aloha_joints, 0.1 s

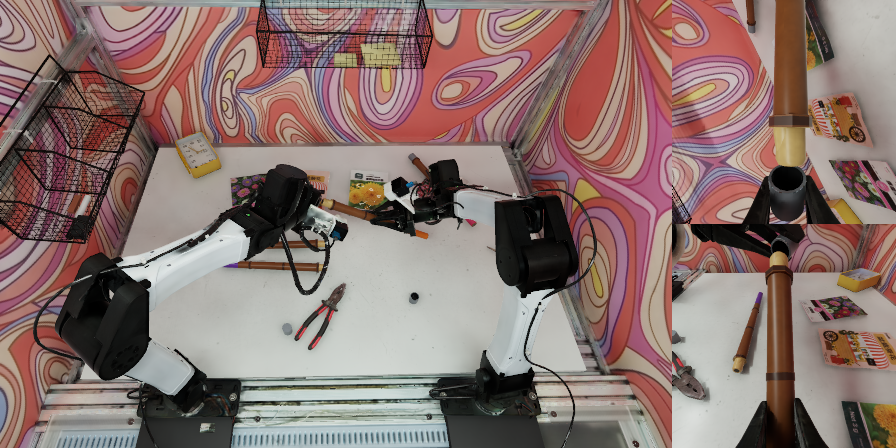R joints 9 114 70 -18 -71 -61, 375 -86 126, 1 96 -29, 100 -1 1, 19. L joints -37 88 60 -7 -10 97, 382 58 196, 76 -34 -55, -40 43 -81, 21. Camera -144 14 854, 57 -1 -82, -1 -100 1
[-0.643, 1.527, 1.054, -0.117, -0.181, 1.697, 0.22, 0.164, 1.992, 1.215, -0.315, -1.238, -1.072, 0.20]

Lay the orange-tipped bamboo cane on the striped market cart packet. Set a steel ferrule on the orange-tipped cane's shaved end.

[-0.649, 1.554, 1.066, -0.113, -0.179, 1.689, 0.00, 0.164, 1.992, 1.215, -0.315, -1.238, -1.072, 0.00]
